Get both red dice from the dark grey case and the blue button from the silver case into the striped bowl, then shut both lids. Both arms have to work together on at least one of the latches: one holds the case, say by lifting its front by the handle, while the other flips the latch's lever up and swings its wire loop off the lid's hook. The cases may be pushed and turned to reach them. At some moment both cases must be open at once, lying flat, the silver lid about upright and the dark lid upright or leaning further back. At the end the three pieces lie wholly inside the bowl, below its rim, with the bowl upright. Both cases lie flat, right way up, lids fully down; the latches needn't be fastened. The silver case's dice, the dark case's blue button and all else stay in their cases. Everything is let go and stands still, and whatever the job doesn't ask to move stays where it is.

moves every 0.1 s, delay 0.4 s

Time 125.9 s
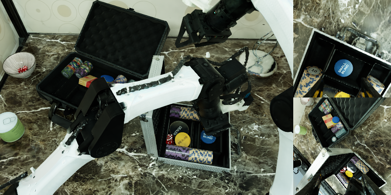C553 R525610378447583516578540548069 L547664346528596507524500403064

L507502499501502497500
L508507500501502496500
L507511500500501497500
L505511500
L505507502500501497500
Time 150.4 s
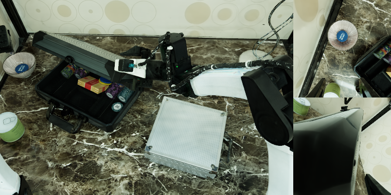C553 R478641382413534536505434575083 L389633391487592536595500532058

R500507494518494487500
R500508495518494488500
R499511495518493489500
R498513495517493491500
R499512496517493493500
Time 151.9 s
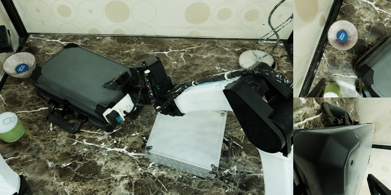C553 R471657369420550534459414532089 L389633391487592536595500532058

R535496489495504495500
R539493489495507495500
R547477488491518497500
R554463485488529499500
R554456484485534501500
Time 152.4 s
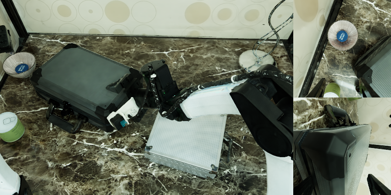C553 R475656365420549535460413530089 L389633391487592536595500532058

R551457485485534502500
R539472486485527503500
R531486487485521502500
R524502491488515499500
R518507493491510498500
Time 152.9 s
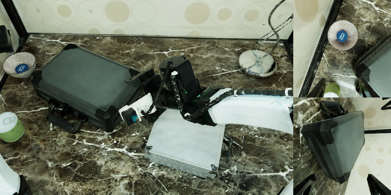C553 R489641361429550549470415544089 L389633391487592536595500532058

R514506495495506498500
R512503496497504499500
R510501496498503499500
R510501496498503499500
R509501497499503499500
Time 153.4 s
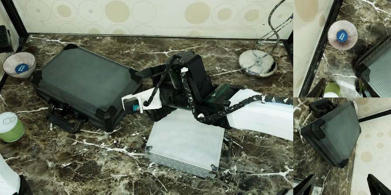C553 R495633357436553555483420558089 L389633391487592536595500532058

R506503498
R503503499
R501503500
hold
hold
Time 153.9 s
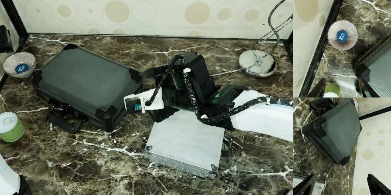C553 R497633357437554556485421559089 L389633391487592536595500532058

hold
hold
hold
hold
hold
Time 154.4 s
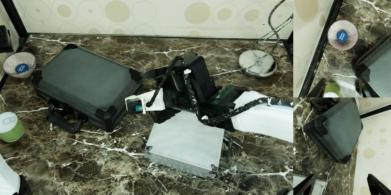C553 R498634356439555557485421560089 L389633391487592536595500532058

hold
hold
hold
hold
hold
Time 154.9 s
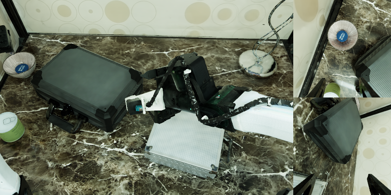C553 R498634356439555557485421560089 L389633391487592536595500532058

hold
hold
hold
hold
hold
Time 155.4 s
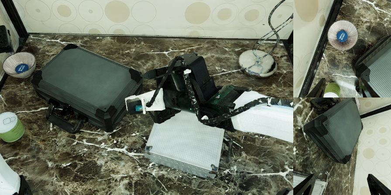C553 R498634356439555557485421560089 L389633391487592536595500532058

done
